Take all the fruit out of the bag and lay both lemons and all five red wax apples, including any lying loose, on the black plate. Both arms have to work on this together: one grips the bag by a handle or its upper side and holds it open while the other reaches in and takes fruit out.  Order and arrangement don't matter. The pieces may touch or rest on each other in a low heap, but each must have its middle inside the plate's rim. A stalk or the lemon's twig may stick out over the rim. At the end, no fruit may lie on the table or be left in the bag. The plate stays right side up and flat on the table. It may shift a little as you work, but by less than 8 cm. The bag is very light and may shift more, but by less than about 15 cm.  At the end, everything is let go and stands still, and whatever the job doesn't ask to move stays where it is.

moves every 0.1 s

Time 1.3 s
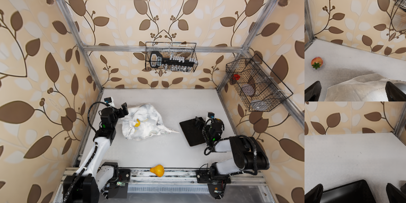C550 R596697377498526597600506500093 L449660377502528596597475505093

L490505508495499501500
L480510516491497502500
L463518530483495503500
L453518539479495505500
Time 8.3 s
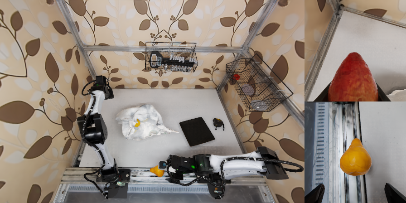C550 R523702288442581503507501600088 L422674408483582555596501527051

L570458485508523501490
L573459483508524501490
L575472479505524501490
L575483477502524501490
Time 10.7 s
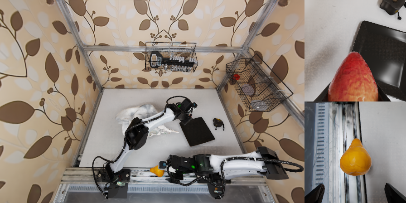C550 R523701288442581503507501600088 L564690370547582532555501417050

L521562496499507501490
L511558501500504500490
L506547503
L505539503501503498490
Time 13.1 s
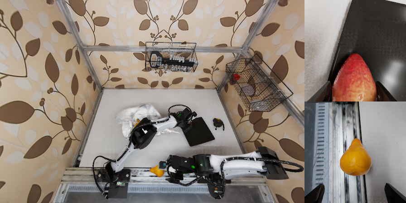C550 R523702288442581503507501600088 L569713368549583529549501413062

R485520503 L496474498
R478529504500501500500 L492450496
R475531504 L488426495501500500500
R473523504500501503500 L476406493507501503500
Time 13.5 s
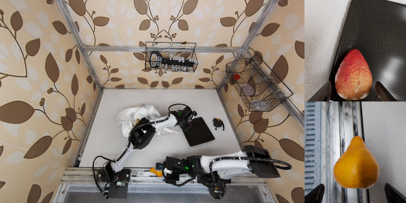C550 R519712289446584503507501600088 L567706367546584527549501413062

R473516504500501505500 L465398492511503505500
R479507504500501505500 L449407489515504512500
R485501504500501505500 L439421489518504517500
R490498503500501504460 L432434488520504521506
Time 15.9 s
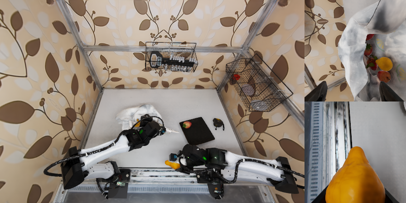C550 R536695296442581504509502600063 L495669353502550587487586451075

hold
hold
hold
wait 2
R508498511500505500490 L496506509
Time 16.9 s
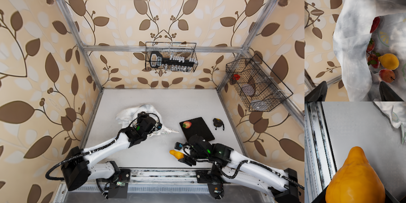C550 R545693311444580518533502594063 L488673362496550586488586450075

R547497555499526499490 L513517530500506498500
R546496554499525499490 L512499523501506496486
R544495555499524500490 L510483517501505495486
R542497556499524500490 L506468511501504494476
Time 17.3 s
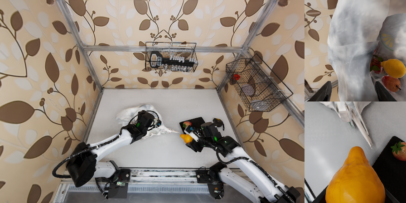C550 R562691331454581537565502576063 L489675368498551586488585449058

R542498557500524500490 L504459509502503494483
R531517547502519501490 L499462508501502494469
R521536538503514501490 L494466508500502495478
R508545521504506501490 L493472510499502496474
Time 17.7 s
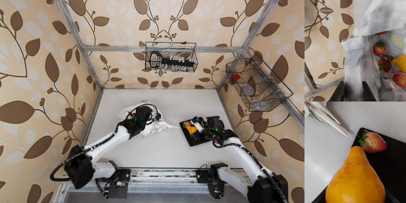C550 R573696344464583543579503561063 L487665372499548588494587452024

R503547511503503501490 L492481511498502497485
R501534509505502501490 L495487510497503498482
R500525510506502502490 L496498508495503498487
R500514509505501501514 L501506503493504498492
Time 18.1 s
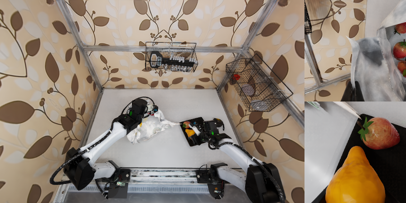C550 R573710346464583543580503560063 L483653377498543590499590457002

R500508506503501501513 L505520497490505500500
R500503504503501501511 L506519496491505500500
R501504501 L506519496491505500500
R501506499 L507519496492505500498
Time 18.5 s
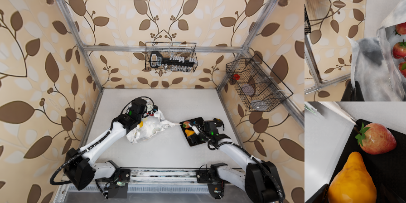C550 R573710348464581547580501560075 L482653377498543590499590457002

R501507497 L507519496492505500498
R501506496 L507519496492504500498
R501504497 L507519496492504500498
R500502499 L507518496492504501498
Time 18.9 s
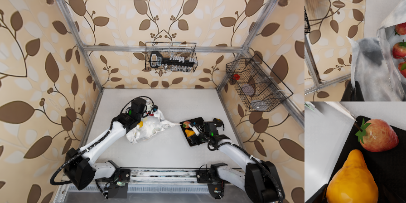C550 R573711347464581546580501560075 L482653378499544590500590456002

L507518496493504501498
L506517496494504501498
L505517496494503501498
L505517496494504501498
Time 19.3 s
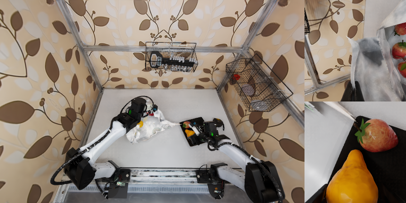C550 R573711347464581547581502559075 L482653378499545589500589455002

L505517496494503501498
L506517495494503501498
L506517495494504501498
L505517496494503501498
L505517495494503501498
L505517496494503501498
R502489497 L501513506494503502498
R504478495 L496508516494503502498
R505456491 L492503526494503502498
R505437490 L487498532495502503498
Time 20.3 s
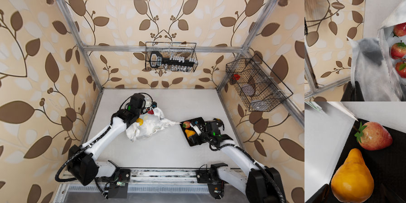C550 R574707346464581547581502558075 L482653382502547588501588453002

R484438486502498502500 L484494534496501505498
R464452479501496503500 L483491535497501507498
R444474475500496504493 L482488535498500508498
R440484481502500504493 L482485535499499509498
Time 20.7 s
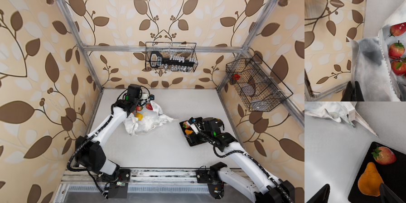C550 R560689340456577546574502567070 L479652395505554584502584446002

R439483491506504505492 L480484534501498510498
R438477502510508507500 L479483534502498510498
R435472508513509510494 L475485532502497510498
R432466512515509512500 L472486531503497511498
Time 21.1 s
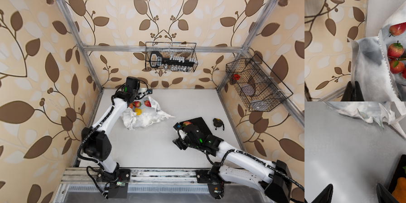C550 R541690333452576544570502571063 L476651404505557582501582443002

R434464513515509513494 L470489529503497511499
R436464513515508514500 L468492527504497511498
R450466512513507513500 L466494526503496511498
R461469512512507511500 L465497526503496511498
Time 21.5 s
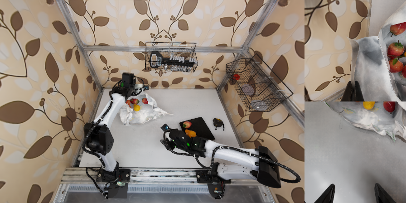C550 R521686332447568551570501571058 L470651412505558581500582442002

R478472512509506509500 L466498525503496511498
R487475511508506507500 L468500523502496512498
R494479510506505506500 L475499516502496512498
R495481508505504505500 L480499511502496512498
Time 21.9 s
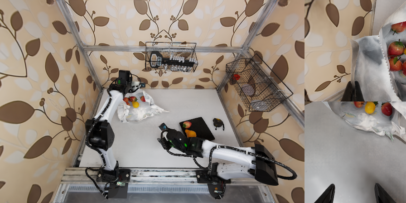C550 R516684334446564555572501569058 L464651419504557582500582443002

R495482507505503504500 L484499505502497511499
R495483507505503504500 L484499504502496511499
R496485506504502503500 L484499504502496511499
R498490504503501502500 L484499504502496511498
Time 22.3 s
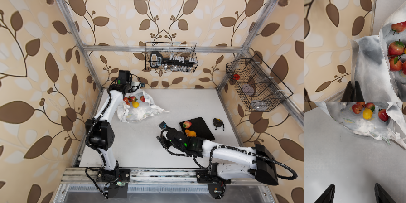C550 R515681335446561558573501568058 L464651419504557582500582443002

R499496502 L484499504501496511499
L484500503501495509498
L485500502501494508498
L486501501500494506499
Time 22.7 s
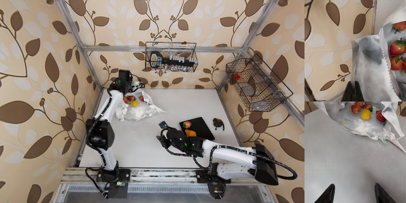C550 R515679336446559559574501567058 L463650420501556583494583444002

L488501500500495504498
L491502500499496503499
L494502499499497501499
L498502499
